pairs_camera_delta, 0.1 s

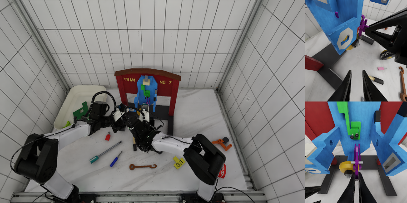R -36 73 868, 8 -51 85, 100 9 -5, 6. L -138 112 888, 77 8 64, 46 62 -63, 24. Camera 880, 0 -64 -76

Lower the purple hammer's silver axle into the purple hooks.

R: position x=+1 y=+5 z=+5 rotation rx=-0.3 ry=+0.3 rz=-0.3 grip=-6 | L: position x=+0 y=+0 z=+0 rotation rx=-0.1 ry=+0.0 rz=+0.0 grip=+1
